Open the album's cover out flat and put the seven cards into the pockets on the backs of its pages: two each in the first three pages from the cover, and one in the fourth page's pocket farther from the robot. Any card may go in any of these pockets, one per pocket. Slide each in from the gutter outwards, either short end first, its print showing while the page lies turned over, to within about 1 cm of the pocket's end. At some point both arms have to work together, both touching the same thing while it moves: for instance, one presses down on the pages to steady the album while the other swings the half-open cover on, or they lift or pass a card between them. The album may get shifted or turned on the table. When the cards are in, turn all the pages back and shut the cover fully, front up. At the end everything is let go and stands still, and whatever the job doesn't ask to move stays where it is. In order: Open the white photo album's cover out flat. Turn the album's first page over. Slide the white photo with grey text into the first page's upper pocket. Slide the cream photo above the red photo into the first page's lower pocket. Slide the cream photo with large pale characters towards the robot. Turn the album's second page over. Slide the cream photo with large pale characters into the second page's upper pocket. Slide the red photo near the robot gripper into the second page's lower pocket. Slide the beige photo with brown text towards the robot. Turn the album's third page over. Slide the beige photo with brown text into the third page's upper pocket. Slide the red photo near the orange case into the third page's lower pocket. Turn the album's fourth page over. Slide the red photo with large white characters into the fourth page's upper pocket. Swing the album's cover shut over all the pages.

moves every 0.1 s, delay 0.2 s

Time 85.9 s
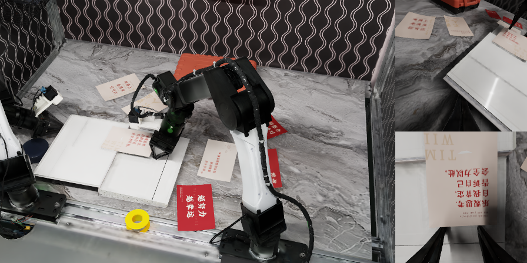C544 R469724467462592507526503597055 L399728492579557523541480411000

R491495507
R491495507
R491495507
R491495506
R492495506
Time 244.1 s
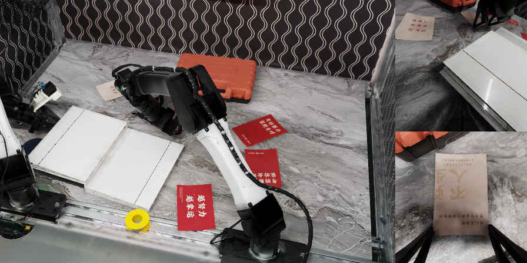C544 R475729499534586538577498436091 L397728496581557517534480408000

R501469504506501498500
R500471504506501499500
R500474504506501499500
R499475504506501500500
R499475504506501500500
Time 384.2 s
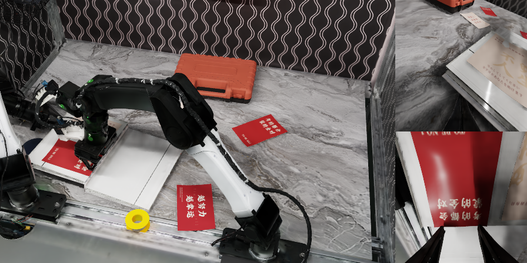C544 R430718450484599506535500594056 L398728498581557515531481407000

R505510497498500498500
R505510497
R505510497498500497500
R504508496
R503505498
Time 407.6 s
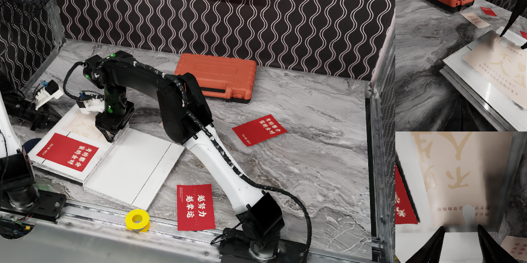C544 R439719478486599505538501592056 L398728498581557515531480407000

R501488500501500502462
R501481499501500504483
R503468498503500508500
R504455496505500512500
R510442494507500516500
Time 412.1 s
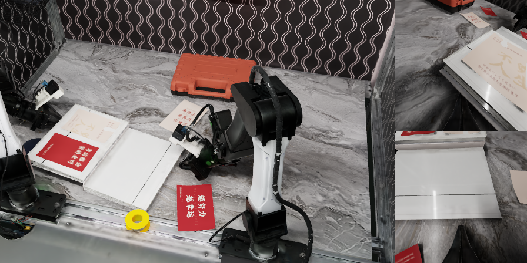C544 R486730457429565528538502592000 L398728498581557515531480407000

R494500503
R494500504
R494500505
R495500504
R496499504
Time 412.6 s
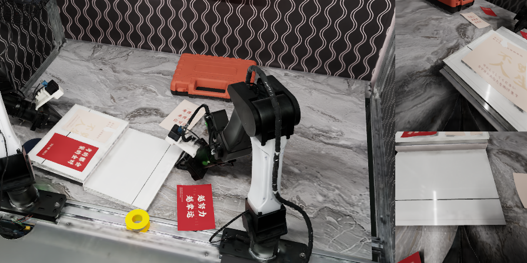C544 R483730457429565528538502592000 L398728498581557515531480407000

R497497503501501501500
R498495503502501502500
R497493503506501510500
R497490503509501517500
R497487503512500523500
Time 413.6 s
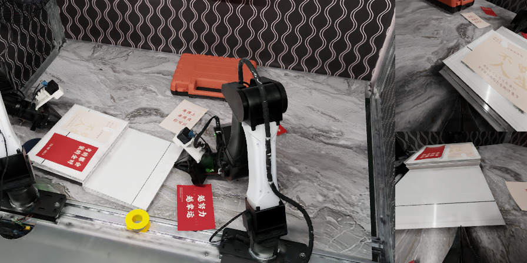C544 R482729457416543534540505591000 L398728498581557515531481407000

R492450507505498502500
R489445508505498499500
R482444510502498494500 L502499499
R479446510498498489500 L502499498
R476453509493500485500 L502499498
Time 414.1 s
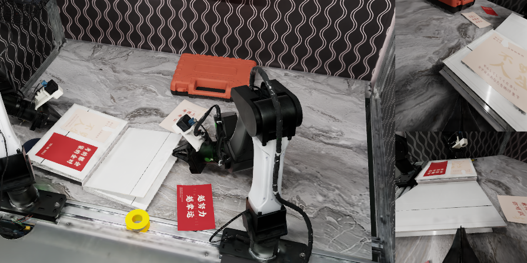C544 R478712460415539535539501592000 L397728498580557515531481407000

R475459509490502483500 L502499498
R473468508490503484500 L502499498
R475472509491503486500 L502499499
R481481508492504489500 L501500499
R485488508493504491500
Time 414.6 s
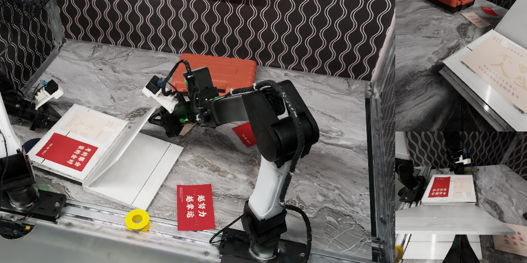C544 R463691466420551531536499593000 L397728498581557515531481407000

R495495504495504494500
R499496502498503497500
R502495502
R501492503
R500491503
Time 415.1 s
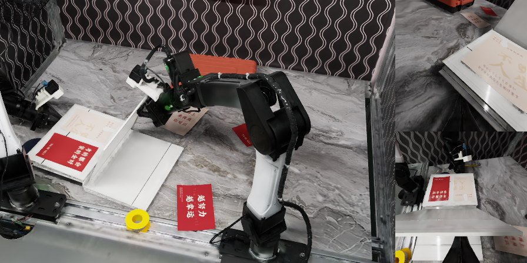C544 R460690467426560529538503592000 L398728498581557515531481407000

R499490503503501501500
R499490503503501502500
R499490503503500502500
R499490502502500502500
R499490502503500502500
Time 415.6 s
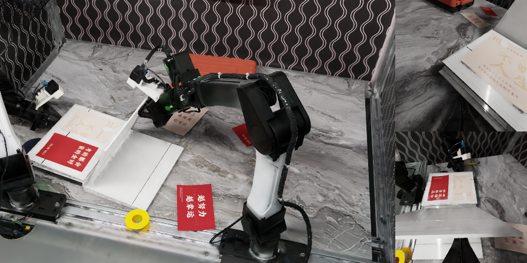C544 R460690467426561530539503592000 L398728498581557515531481407000

R499492501
R500494500
R500496500
R500498500
hold
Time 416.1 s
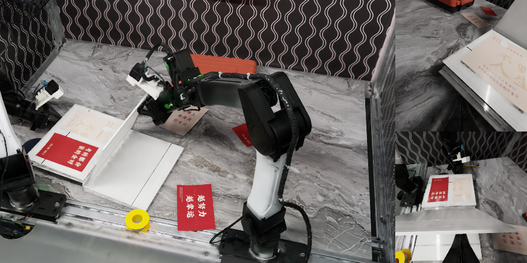C544 R460688468426559531539502592000 L398728498581557514531480407000

R500502500
R500502499
R500503499
R501503499
R501503499
R501503499
R501503499
R501503499
R501503499
R501502499
hold
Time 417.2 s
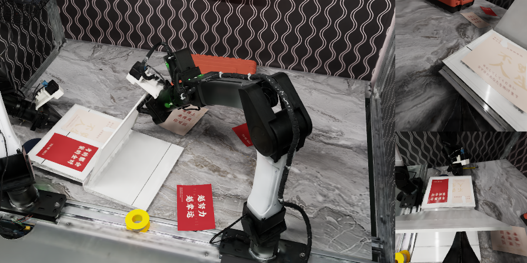C544 R460687468425559531539501592000 L398728498581557514531480407000

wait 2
R494498502499500500540
R487495505499500500540
R475490511499500499540
R465485517500500499540
R472491515499500499540
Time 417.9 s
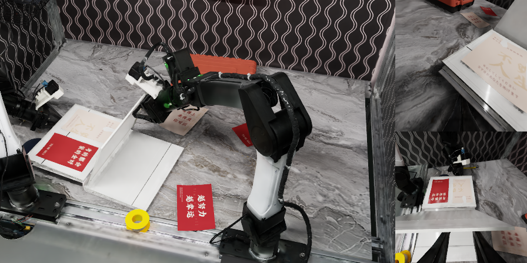C544 R457686468425558531539501592046 L398728498581557514531480407000

R472498515498501499528
R469504516497501498512
R461504519497501498505
R458508519498501498500
R460512519498502498500
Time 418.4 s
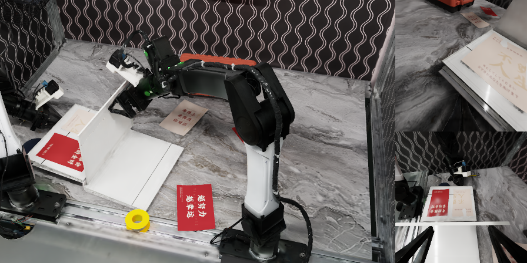C544 R443682474424557530537500593092 L398728498581557514531480407000

R465515518498502498500
R465521519498502498500
R465525518498502498500
R470523516
R473527514
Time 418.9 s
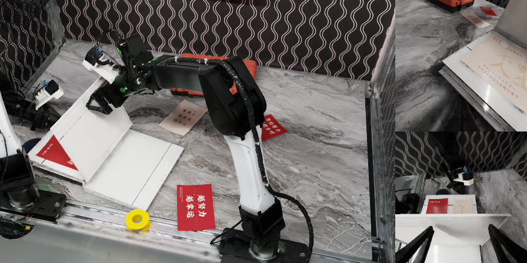C544 R429686480425559530537501593092 L398728498581557514531480407000

R475530514
R478531515501503500500
R481532515501505500500
R496521513500512499500
R509509513499519498500
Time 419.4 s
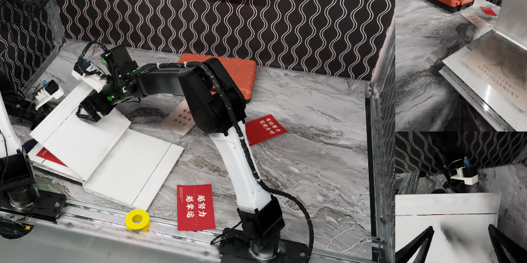C544 R421699483427561529539502592092 L398728498581557514531480407000

R520503511497524498500
R528500509496527497500
R530492509497528498500
R531488510498528498500
R532491509497528497500
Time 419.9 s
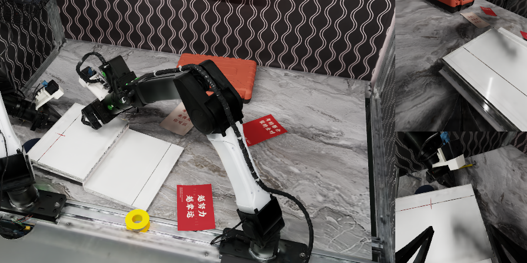C544 R427704486439566543560504580092 L398728498581557514531480407000

R534498508495529496500
R536503506494529496500
R537505505493529496500
R538505504493529496500
R538503504493529496500
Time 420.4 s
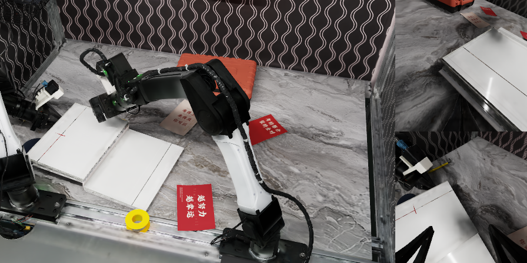C544 R438703488457571556583505556092 L398728498581557514531480407000

R538502505494530497500
R538500506494530497500
R538498508495530498500
R538497509496530499500
R539501509495530499500
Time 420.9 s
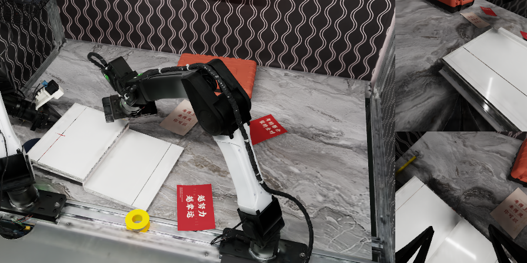C544 R449706488479578559596506526092 L398728498581557514531480407000

R541505509494531498500
R541508509494531498500
R541513508494530498500
R542522506492530497500
R542526505491529497500
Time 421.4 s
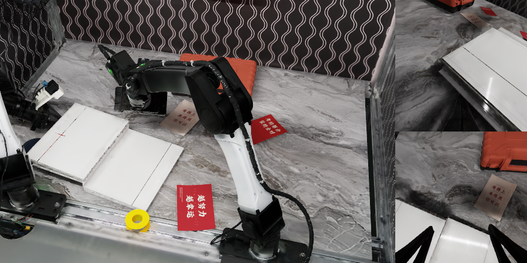C544 R461705491496581558599510493092 L398728498581557514531480407000

R541525505492529497500
R541524504492529498500
R536526503493526498500
R530528503494521497500
R524527501495516496500
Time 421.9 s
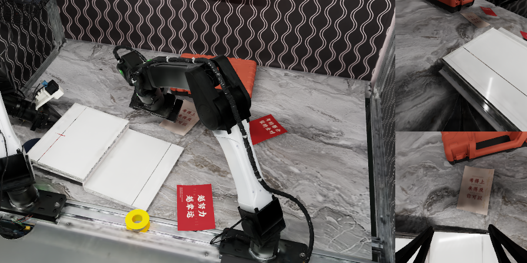C544 R473712493512587549591511460092 L398728498581557514531480407000

R519524501496512496500
R516518501497509496500
R514517501498507495500
R512518500498505495500
R511521499498504494500
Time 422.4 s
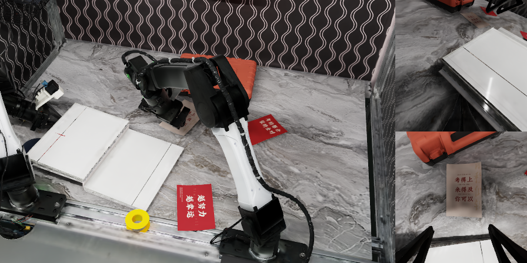C544 R477717494516588544584511447092 L398728498581557514531480407000

R512522499498503494500
R512523499497503494500
R512522499497502494500
R512519500497502494500
R512516499498502494500
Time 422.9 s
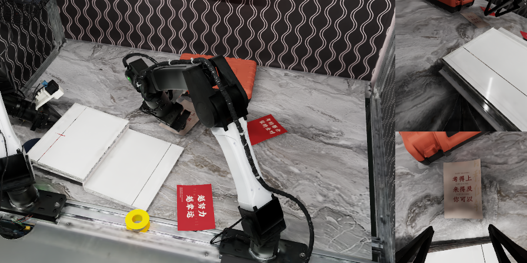C544 R477720494517588544583511446093 L398728498581557514531480407000

R512515499497502494500
R511515498497502493500
R511514498497502493500
R511514498497502493500
R510510499498501495500
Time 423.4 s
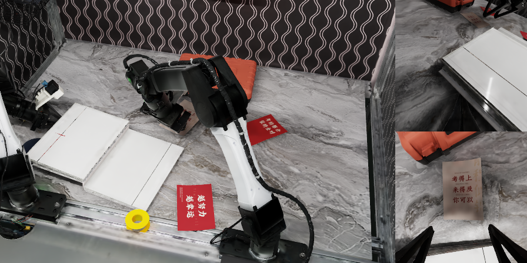C544 R478722494517588544583511445093 L398728498581557514531480407000

R507503500499501496500
R505498501
R502498500
hold
R499499501
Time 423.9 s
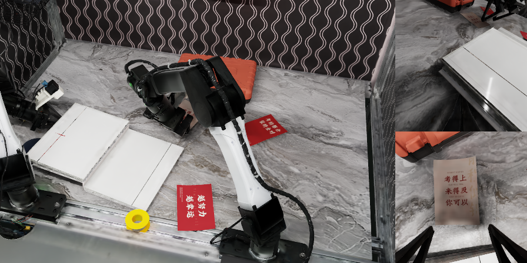C544 R480724493522588542583505444093 L398728498581557514531480407000

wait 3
R498503501
R497505501
R496508501
R496509502
R496508502
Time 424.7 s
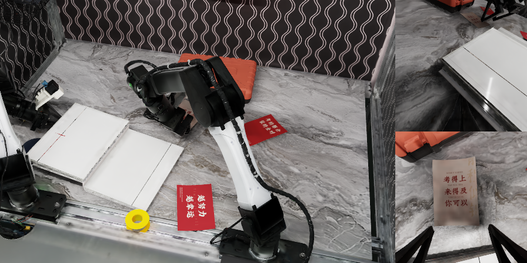C544 R481725493523588541583504444093 L398728498581557514531480407000

R496507503
R495507503
R496507502
R496506502
R497505501
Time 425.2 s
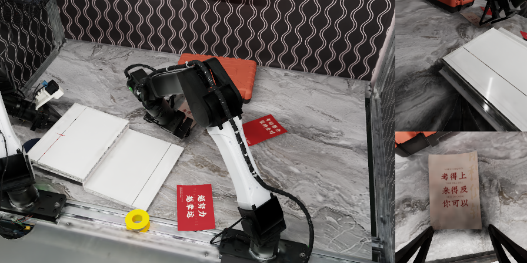C544 R480729494524588540583504444093 L398728498581557514531480407000

R498505501
R498505501
R499506500
R499507499
R500507499
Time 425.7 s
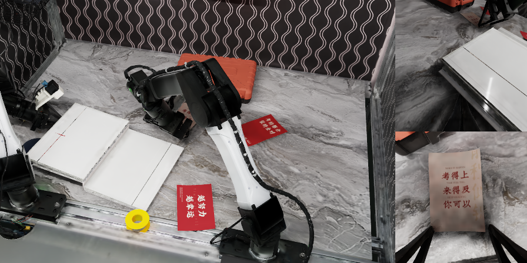C544 R480730494523588541583504444093 L398728498581557514531480407000

R500508498
R500508498
R500508497
R501508497
R501508496
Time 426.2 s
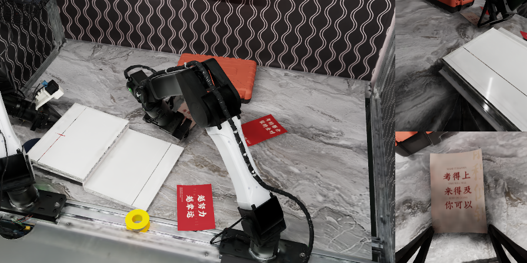C544 R479730495523588542583506444093 L398728498581557514531480407000

R501508496
R500500500500500500500
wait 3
R497500498
R495500496499500501500
R494500498
R493500499
R492500499
R491500500
R490500500499501502500
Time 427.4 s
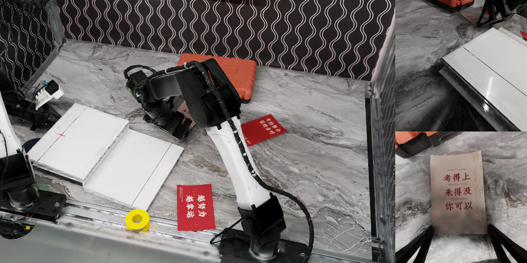C544 R480730495524587542582505443093 L398728498581557514531480407000

R489500501
R490500500499501501500
R490500499498502501500
R491501498497502500500
R492502498497502499500
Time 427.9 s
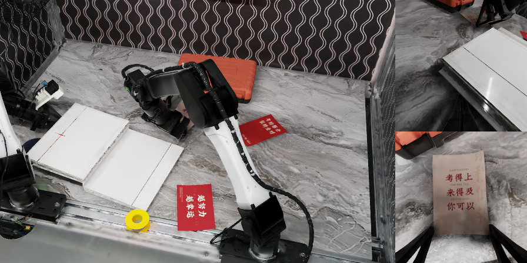C544 R478730497525587542581505442093 L398728498581557514531480407000

R493502497497502499500
R494502496497502499500
R494503496497502499500
R493504496497502499500
R494505496497501498500
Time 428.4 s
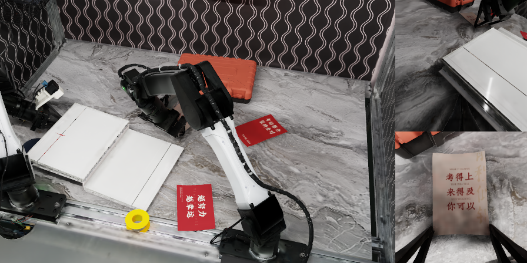C544 R477730498528588539579502439093 L398728498581557515531480407000

R495506495496501498500
R496507494496500498500
R497508493496500498500
R497507493497500499500
R498507493497500499500
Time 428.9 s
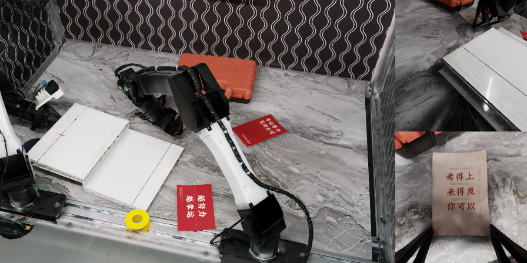C544 R475730499530587538578500438093 L398728498581557515531480407000

R498507493497500499500
R498507493497499499500
R498507493496499499500
R498507493496499499500
R499507493496499499500
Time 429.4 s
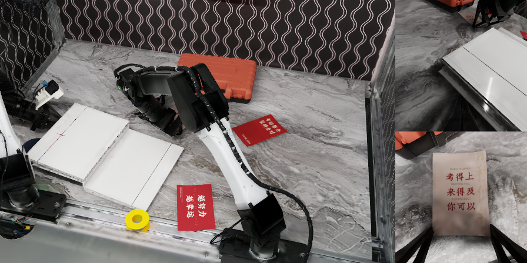C544 R475730499531587538578500437093 L398728498581557515531480407000

R499507493497499499500
R499507493497499500500
R499507494497499500495
R499507494497498500495
R500507494497498499495
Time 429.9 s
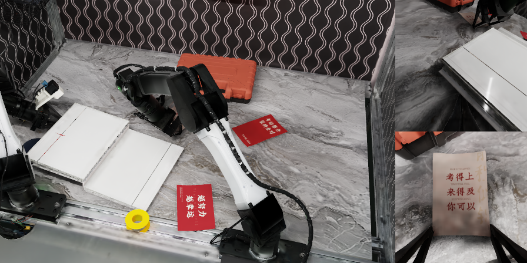C544 R475730499531587538577500437092 L398728498581557515531480407000

R500506494497499499495
R501506494497499499495
R501506494497499499508
R501506494497499499500
R500506494497499499500
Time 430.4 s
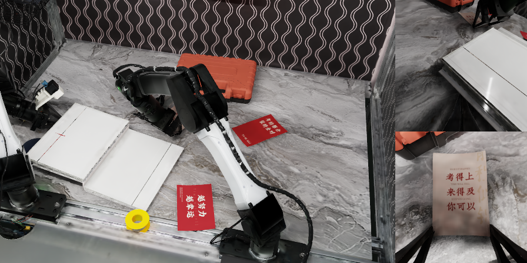C544 R475730499531587538577500437091 L398728498581557515531480407000

R500506494497499499500
R501506494497499499500
R500506494497499499500
R500506494496499499500
R501506494496499499500
R500504495498499500500
R500503496499499499500
R500501498500500499500
R499500499501500499500
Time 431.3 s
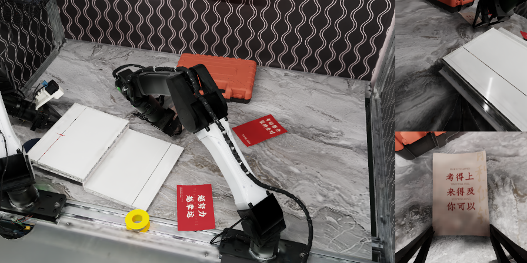C544 R475730499532587539577500437092 L398728498581557515531480407000

R499498498
R498496498
R498492497502500499500
R498488497
R499481497503500498500
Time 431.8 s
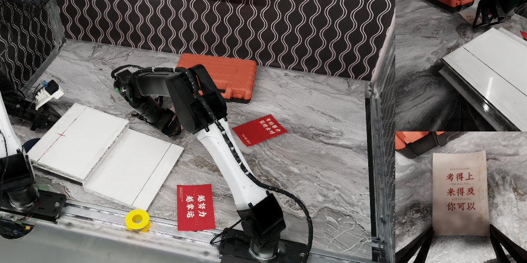C544 R474730498532586539578500437092 L398728498581557515531480407000

R500475497503501498500
R500469498504501498500
R500463500505501498500
R501464505507502500500
R501466510508503501500
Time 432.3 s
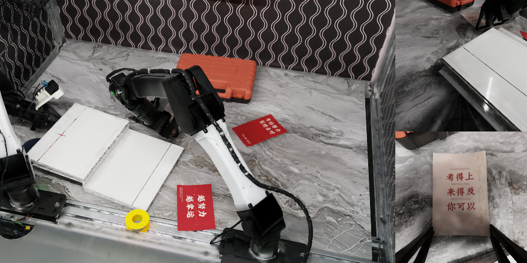C544 R473730494535586537579494439092 L398728498581557515531480407000

R502468513509503502500
R502468515510503503500
R501469516510503503500
R501469516510503503500
R501470515510503503500
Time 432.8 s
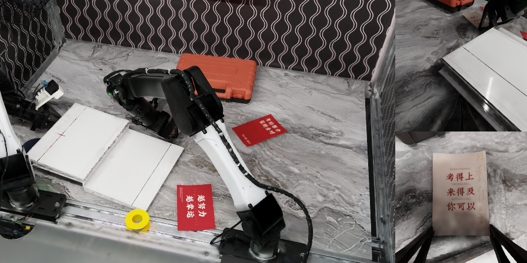C544 R473729492536586536579492439092 L398728498581557515531480407000

R501472513509502502500
R501478509507501502500
R500487507504501501500
R501497503
R501504501
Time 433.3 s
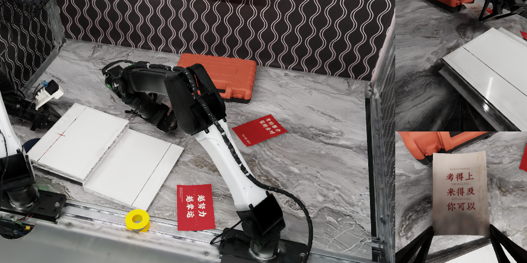C544 R472720496534584543578500438092 L398728498581557515531480407000

R502507499
R502507498
R501507498
R501507498
R501507498
R501507498
R501507498
R501506498
R501506498
R501506498
R501505498
R500503498
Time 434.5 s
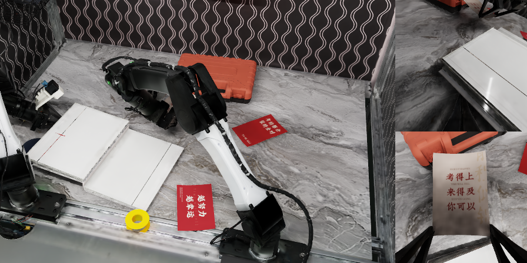C544 R472720497534583543578501437092 L398728498581557515531480407000

R500502499
hold
hold
hold
hold
